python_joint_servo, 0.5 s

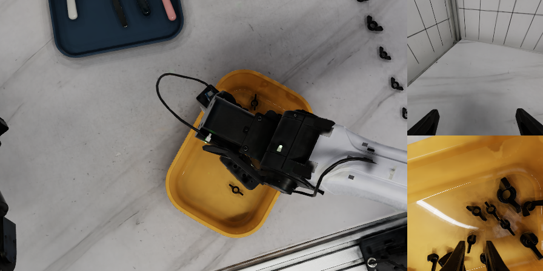R joints 47 97 57 -41 4 20, 223 -78 32, 17 8 -98, 46 -89 1, 27. L joints -3 91 24 48 -22 -9, 395 349 99, 89 33 -32, 35 -94 3, 92. Camera 156 8 772, 14 -3 -99, -29 -96 -1
right.servo_j([0.817, 1.685, 0.997, -0.718, 0.070, 0.351])
right.gripper.move(0.027)
left.servo_j([-0.049, 1.588, 0.419, 0.830, -0.384, -0.157])
left.gripper.move(0.092)

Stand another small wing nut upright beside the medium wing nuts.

right.servo_j([0.815, 1.699, 0.973, -0.657, 0.063, 0.342])
